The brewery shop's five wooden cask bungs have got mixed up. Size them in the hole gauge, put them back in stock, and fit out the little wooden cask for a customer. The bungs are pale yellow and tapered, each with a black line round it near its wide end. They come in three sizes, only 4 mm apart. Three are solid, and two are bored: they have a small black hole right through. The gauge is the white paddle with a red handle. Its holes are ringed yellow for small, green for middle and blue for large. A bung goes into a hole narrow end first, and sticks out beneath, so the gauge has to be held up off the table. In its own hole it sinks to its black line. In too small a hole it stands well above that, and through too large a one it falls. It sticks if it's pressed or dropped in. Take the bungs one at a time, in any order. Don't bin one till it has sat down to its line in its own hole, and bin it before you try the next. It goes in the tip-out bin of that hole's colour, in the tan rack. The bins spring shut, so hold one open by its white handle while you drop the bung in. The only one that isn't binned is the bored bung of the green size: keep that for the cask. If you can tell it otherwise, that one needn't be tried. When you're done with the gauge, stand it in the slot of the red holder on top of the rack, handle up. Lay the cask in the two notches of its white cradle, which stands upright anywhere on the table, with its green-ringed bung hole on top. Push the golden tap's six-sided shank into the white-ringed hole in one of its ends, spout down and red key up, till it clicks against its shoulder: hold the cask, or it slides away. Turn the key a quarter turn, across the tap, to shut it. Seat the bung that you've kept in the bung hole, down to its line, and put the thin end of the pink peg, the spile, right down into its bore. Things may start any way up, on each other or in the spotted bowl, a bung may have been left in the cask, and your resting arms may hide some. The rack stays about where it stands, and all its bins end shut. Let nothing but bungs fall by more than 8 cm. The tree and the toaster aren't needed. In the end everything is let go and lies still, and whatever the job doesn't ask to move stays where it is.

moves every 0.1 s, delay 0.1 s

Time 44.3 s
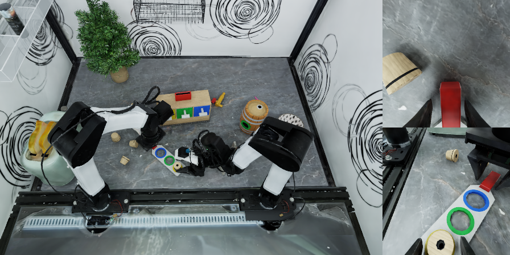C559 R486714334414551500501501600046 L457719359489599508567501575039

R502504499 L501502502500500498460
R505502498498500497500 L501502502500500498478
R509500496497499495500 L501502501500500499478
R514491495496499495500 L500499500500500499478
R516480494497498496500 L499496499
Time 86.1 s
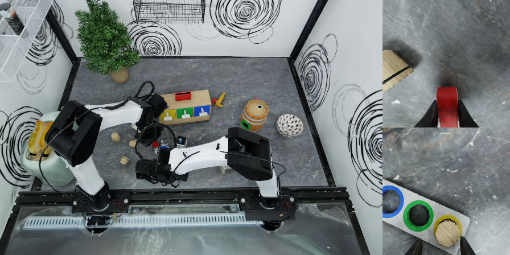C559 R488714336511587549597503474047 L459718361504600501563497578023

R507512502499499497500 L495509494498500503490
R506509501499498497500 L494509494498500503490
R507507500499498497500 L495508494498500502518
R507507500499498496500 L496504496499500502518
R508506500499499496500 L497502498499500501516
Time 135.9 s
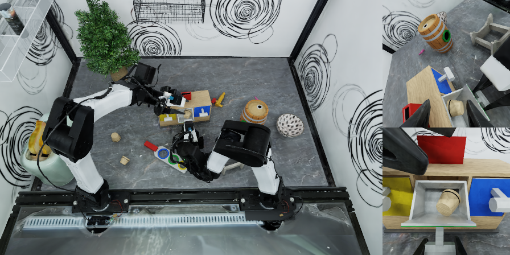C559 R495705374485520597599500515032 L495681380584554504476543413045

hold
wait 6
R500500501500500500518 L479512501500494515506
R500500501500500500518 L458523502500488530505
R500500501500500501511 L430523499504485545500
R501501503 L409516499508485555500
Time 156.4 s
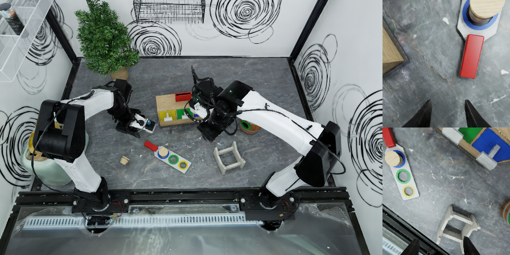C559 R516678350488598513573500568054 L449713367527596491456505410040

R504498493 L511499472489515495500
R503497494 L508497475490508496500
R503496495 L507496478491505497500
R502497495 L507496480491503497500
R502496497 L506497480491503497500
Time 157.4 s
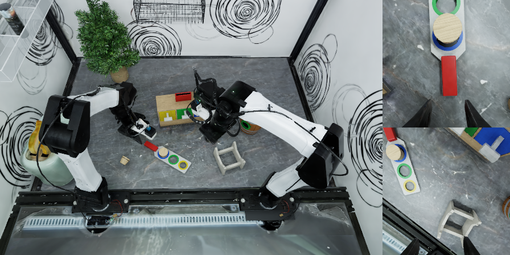C559 R517677348488599511573501569054 L452712361530593480447499415040

L499501499
L498501500
L498502500
L499501500
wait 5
L503506500502499502500
L506510501503498504500
L507514501503498504500
L506516503503498504500
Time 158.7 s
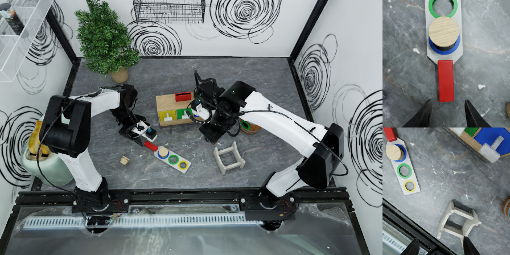C559 R517677348488599511573501569054 L453714359529593480447498415040

L502517503503498503500
L500517503502498503500
L500513503502499503500
L501509504502499502500
L500506504502499502500
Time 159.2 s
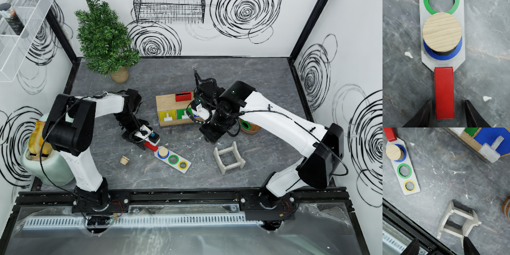C559 R517677348488599511573501569054 L454719358529594480448497415040

L500504503502499502500
L500504503502499502500
L499504503502499502500
L499504503502499502500
L499504503502499502500
L499504503502499502460
L499504502501500502460
L496500497499500504479
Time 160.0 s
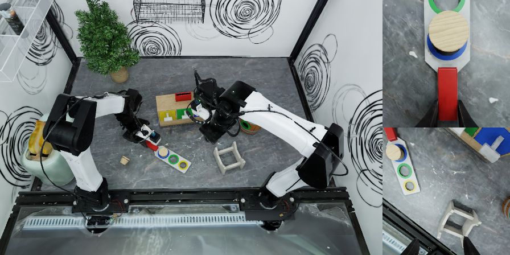C559 R517677348488599511573501569054 L455719359530594482449499414022

L496496496499500504478
L496493496499500504478
L496489495498501503490
L496485496499501503490
L496481497499501503490
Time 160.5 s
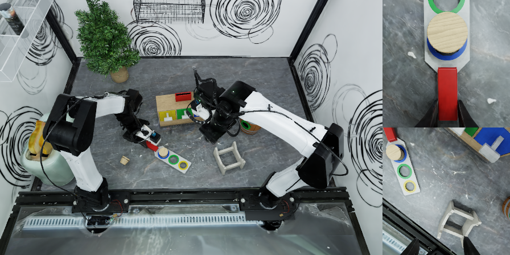C559 R517677348488599511573501569054 L454719358528594479449496414022

L498477500
L499473503
L501472505503501500490
L502472506504500499490
L502477505503500499490
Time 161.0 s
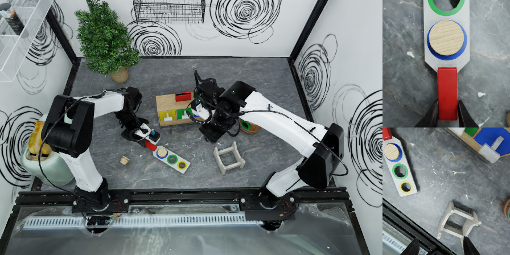C559 R517677348488599511573501569054 L454715358526594479449495414023

L501481503
L501485503
L501486503
L501486504
L502486504
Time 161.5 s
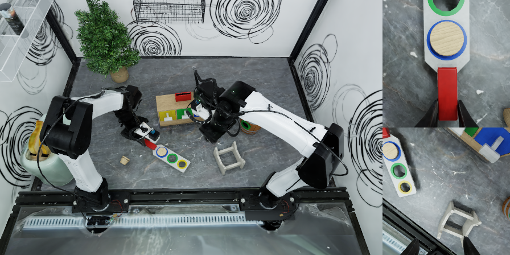C559 R517677348488599511573501569054 L454713358526594479449495414022

L502487504
L501491502
L500496500
hold
hold
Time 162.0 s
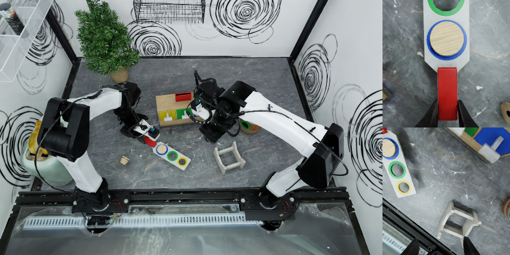C559 R517677348488599511573501569054 L454710359527594481449497414022

hold
hold
R494503522502513501500 L501504503501500499490
R488506543504527503500 L502508505502500497490
R484515570505540503500 L502513505502500497490
R485522586506548503500 L502518503
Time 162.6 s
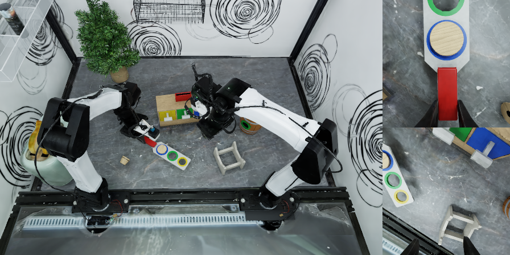C559 R513681361491599514587501549054 L454710360527595483449500414022

R491523579505542502500 L502521499
R497522565505534501500 L501523498
R500510537504521501500 L501523498
R500500519504512501500 L501523497498500499490
R501496508503506500500 L501520496
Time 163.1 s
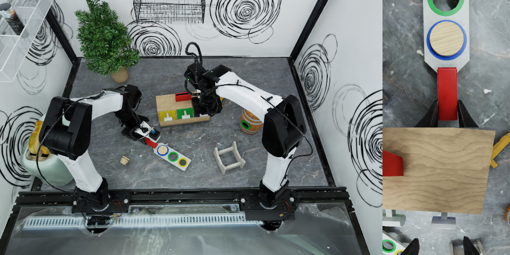C559 R512689380496598519598501518054 L454715360528595484449500414022

R502496505502504500500 L500519496497500499490
R502497504502503499500 L500516496497500499490
R502497503 L500514495497500499490
R501498502 L500512495497500499490
R502499502 L500511495497500499490
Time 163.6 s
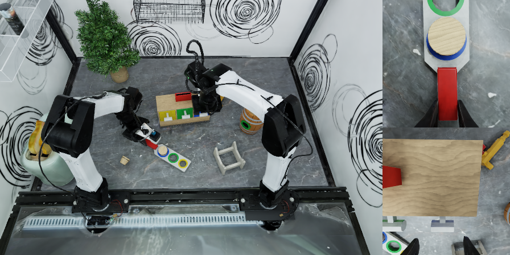C559 R512688381496598521599500515054 L454717360527595483449500414022

L500511495497500499490
L500510495
L500508494497500499518
L498505494498501500518
L496496496498500501516
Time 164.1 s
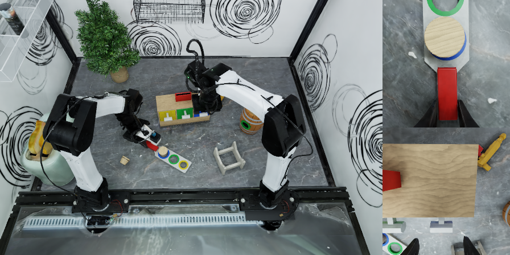C559 R512688381497598522599500514054 L455719359529594481449498414039

L494489497497500502500
L499479500498495500500
L504468506499490498500
L524466499500482492515
L542467490500475487515
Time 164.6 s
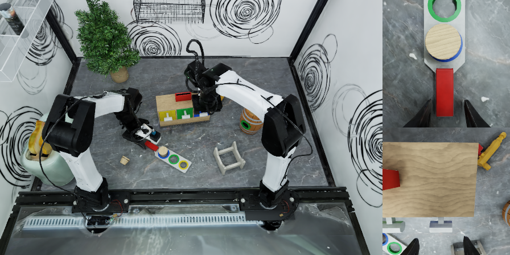C559 R512688381497598521599500514054 L456714359531593481455497411046

L543476476498479487508
L539485468495485489500
L524490483496489493500
L514493496499492495500
L508493505501494497500
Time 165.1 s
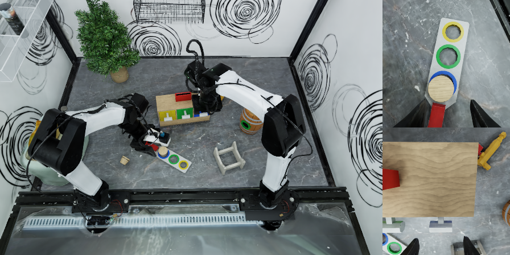C559 R512688381497598521599500514054 L467709349543589483470496405054

L506494504502497497500
L504494503502498498500
L504494503503499498500
L503495502502500498500
L502496501
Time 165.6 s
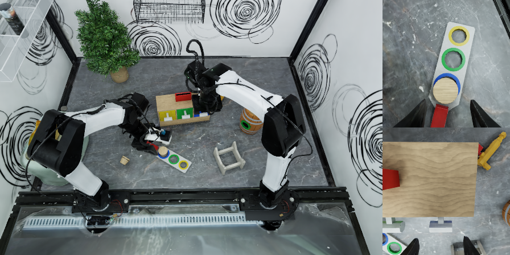C559 R512688381497598521599500514054 L468708350545588485473498404054

hold
hold
hold
R498508502501499501500 L505507502501500500500
R496517505502499502500 L510515505502499499500
R497523505 L510520502
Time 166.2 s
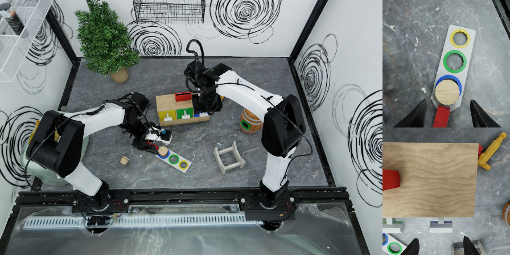C559 R512689382496597522599500514054 L470708350547587487472500404054

R499527502500499500500 L507524500499499501500
R500522501 L504521498
R500518501500499499500 L502517499498500502500
R501513500 L501512499
R501509500 L500510500
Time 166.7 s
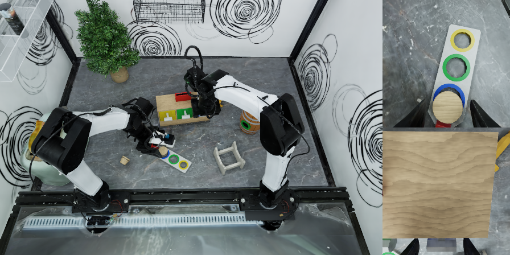C559 R511695382496597522599500514054 L472714349547587486472499404054

R502508499 L499508500
R502507498 L498508500
R502507498 L498508499
R503507498 L498508499
R502506500500499499473 L497506498498499502474
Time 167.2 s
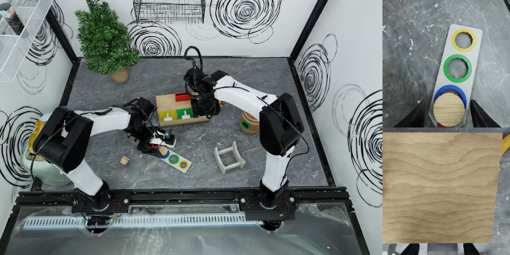C559 R511696382497597522599500515054 L472715349546587485472499404054

R500503502501500500473 L496504497498499502474
R498500506506500501486 L495496494497500503486
R495498509510501503495 L493489491496500504491
R494498510517501505495 L488473490494501504491
R494496512523502506495 L485457491494502505491
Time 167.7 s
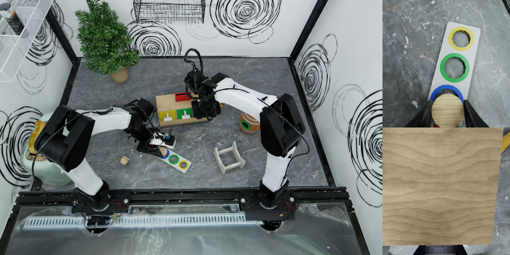C559 R512697382497596526599499515032 L471714347544588481473493404037

R494496512528502507505 L481435501497503502490
R493494513531503508500 L476422507499503501490
R493493512533503509500 L474418510502504498490
R492492512534503509500 L477420508504505496490
R492490512534503510500 L502441520512512490490
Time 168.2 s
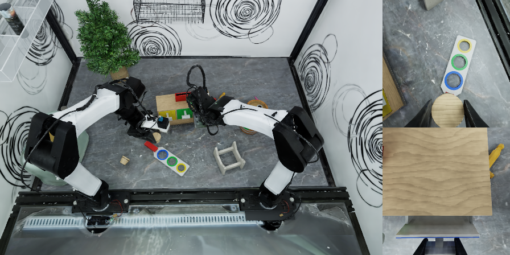C559 R513700378492582557599500515032 L466685356546588486471501404037

R492489511534503510500 L526458535520517484490
R493490510533502510500 L551479546525524479490
R493490508532502510500 L568491553529528477490
R494494505527501508500 L578496550531530476490
R496498502522500506500 L582493547533530475490
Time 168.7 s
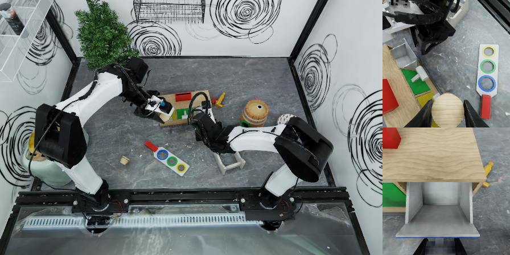C559 R513704377488558580599500515032 L485682372561579492449532420037

R498501501515500504500 L577492538530527476490
R500504499510499502500 L573494531527525477490
R500502500506499501500 L556495521521520482490
R499501500503499500500 L542495514516515486490
L525490510512509490490
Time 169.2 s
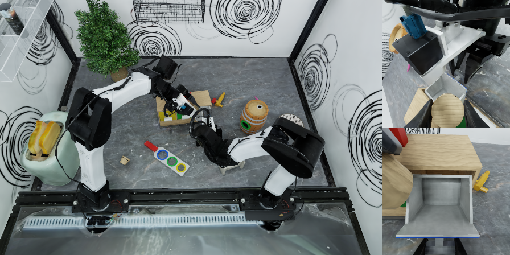C559 R513705376487549586599500515032 L507686379573568491440558445037

L514487508509505493490
L508487507506503494490
L506489506505503496490
L505490505504502496490
L505490505504502497490
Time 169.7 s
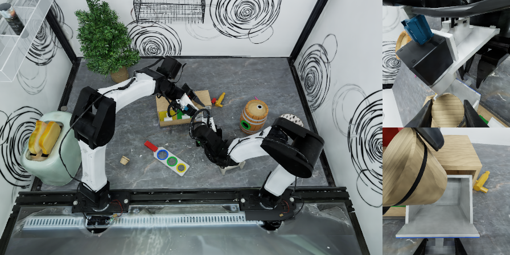C559 R513706376487549586599500515032 L509685380575566492440562449037

L503493503502502498490
L502496502
hold
L499503499
L498503499
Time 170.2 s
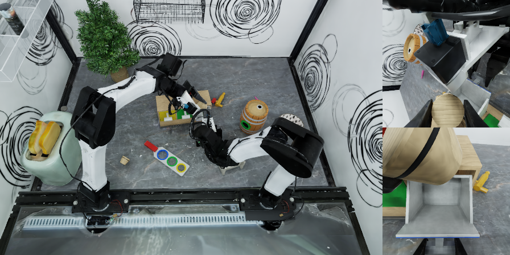C559 R513706376487549586599500515032 L510683381577564492441565452037

L498502499
hold
hold
hold
hold
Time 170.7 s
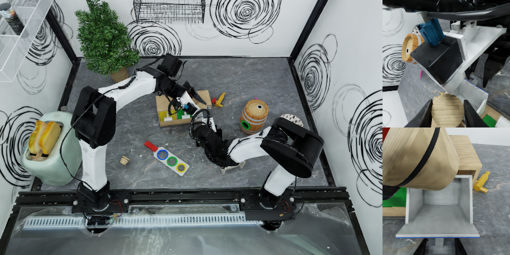C559 R513706376487549586599500515032 L510683381576564491440564452037

hold
L501505502501499499490
L503511502502499498490
L502516501
L500519500500499500490
L500516500
L500513500499499501490
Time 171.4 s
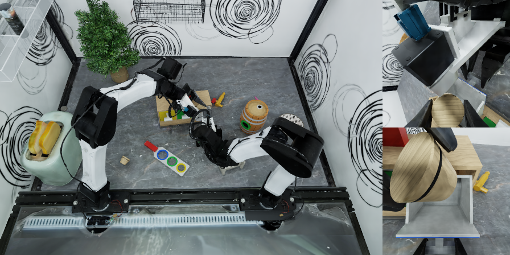C559 R513706376487549586599500515032 L510687381577564492441565452037

L500511499
L500509499
L499509498498499501514
L498509497498499501512
L497501495497499502508
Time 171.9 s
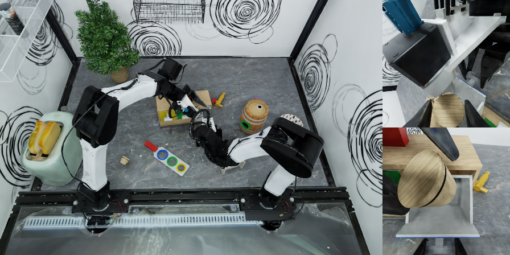C559 R513706376487549586599500515032 L510688381577564492441565452049

L497492494496499502500
L498482497498499501500
L501471501501499500500
L502474502
L500482500
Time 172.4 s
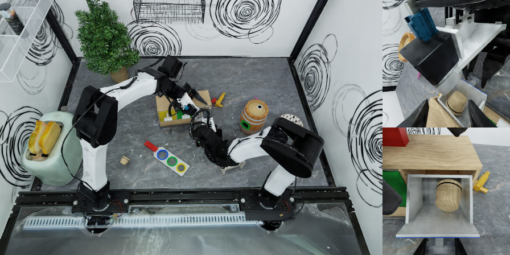C559 R513706376487549586599500515032 L511683382576564491441564452049

L498491497
L498493497
L499492498
L499492498
L499492499
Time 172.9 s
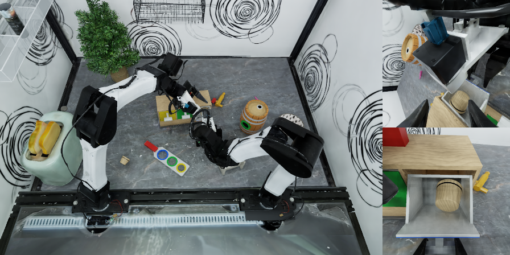C559 R513706376487549586599500515032 L510683381576564491440563451049

L500492499
L500494499
L500497500
hold
L500503500
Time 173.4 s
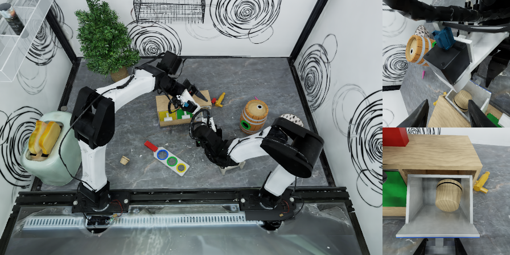C559 R513706376487549586599499515032 L510680381577564492441565451049

L500503500
L500503500
L500503501
L499502501
L499502500
L500502500
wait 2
R500499500500500501518 L494504499490492503491
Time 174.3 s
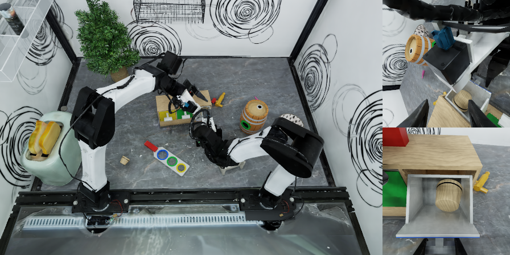C559 R513706376487549586599499515032 L510680381576564492441564451049

R500500500500500501518 L489506498481483507491
R501499500500502502511 L481506497470471511495
R502499500500503504500 L474503497462462514500
R504500500500504503500 L469499497458455516500
R507502499499505502500 L465498498456450517500
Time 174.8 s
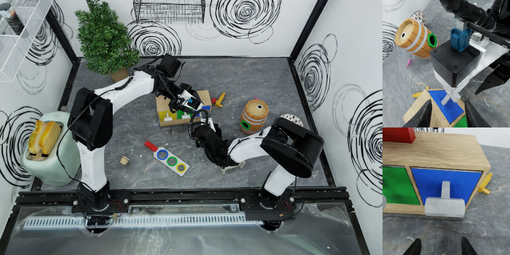C559 R512706376485550586598497518050 L505681379569572493459531414040

R509497492499505500500 L461502497455446518500
R513491485498505498500 L459505496455444518500
R509478483500504501500 L458506494457443518500
R503467483503503505500 L458505493459442518500
R503475489503503504500 L457505492461441517500
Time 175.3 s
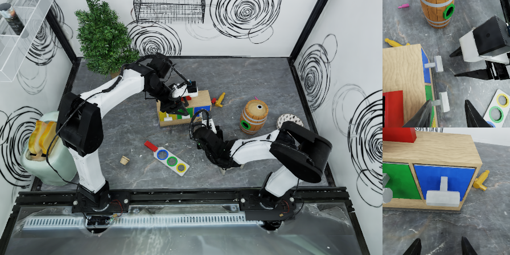C559 R513700371484550585598499519050 L492682376556583495523479405040

R505487495502504502500 L457504490462440517500
R506495500501505501500 L456503489464438518500
R505495501501504501500 L456503489465437518500
R504494501501504502500 L455502487468436518500
R503493501502504502500 L454502487470436519500
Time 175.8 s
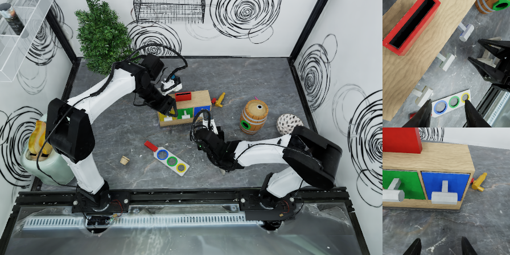C559 R514700370486551585598498518050 L480681372543590495578459453040

R502493502502503502500 L456503489473435518500
R500492502502502502500 L457504491476435517500
R499494501 L460522497480435516500
R499496501 L463539502483435515500
L462562495484439516500
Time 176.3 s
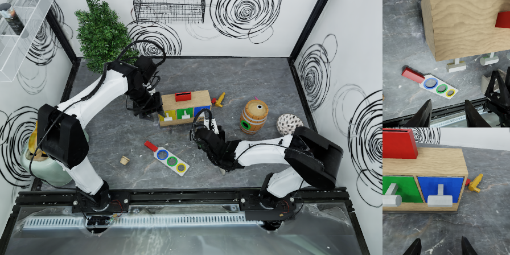C559 R514698370487549586599499515050 L466689367528596493589477540040

L461575491485443516500
L464567486489454515500
L468553485492465513500
L480530496497478509500
L488514503500487506500
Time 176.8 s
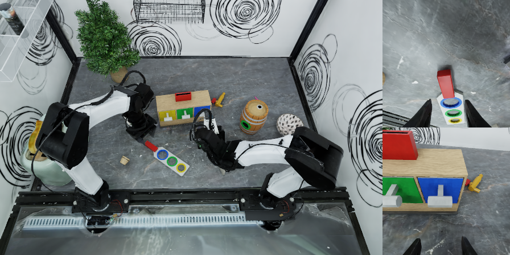C559 R514698370487549586599499515050 L455710358516598487564500577040

L493505508502493504500
L493504506501496503500
L492504503500497503500
L492504502499498503500
L493503501499499503500
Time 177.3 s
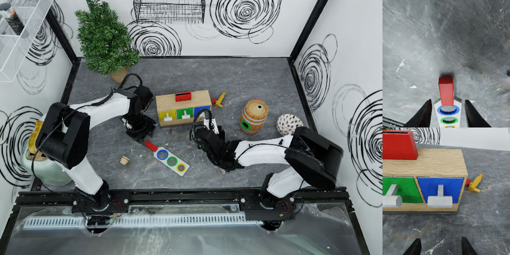C559 R514698370487549586599499515050 L454711360516598490559498580040

L495503499
L496503499
L498503498
L498502498
L499500498
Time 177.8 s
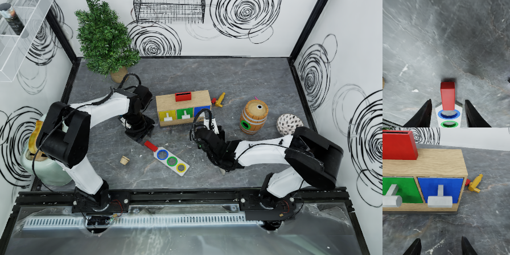C559 R514698370487549586599499515050 L453711360515598490559500581040

hold
hold
hold
hold
hold
hold
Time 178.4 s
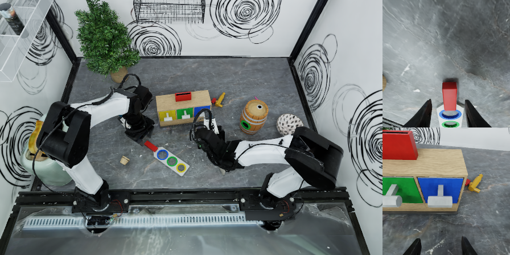C559 R514698370487549586599499515050 L453711360514598489559501581040

hold
R494488501498498504500 L506505502501500499500
R488475503497497507500 L510509503502499498500
R478452509499495517500 L511515502
R473437515502494526500 L509519501
R472447519505492532500 L509519499500499499500
R469460522507490536500 L508517499
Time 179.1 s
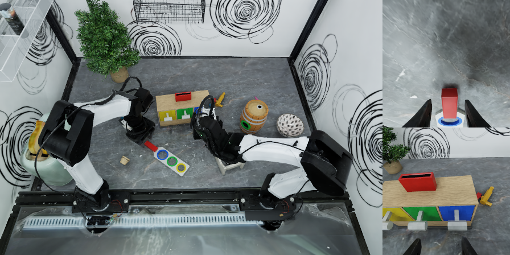C559 R507680375473541587596521520050 L453716359514598489558501581040

R475481521507489533500 L508513499
R482495519507490529500 L507510498
R491507512504492520500 L507506500
R494509508503494515500 L507504501
R495501503503495511500 L507503501
